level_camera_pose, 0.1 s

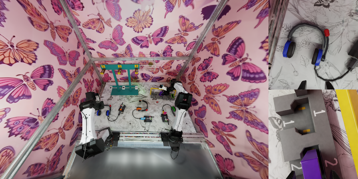R 346 798 580, -48 86 17, 35 1 94, 43. L -337 655 329, -10 91 41, 97 0 25, 23. Camera 872, -2 78 63, 100 2 0
R587699395452586517535501594043 L416664332490591541597500525023

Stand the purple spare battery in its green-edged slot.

R585700395452586518535500594043 L416664332490591541597500525024
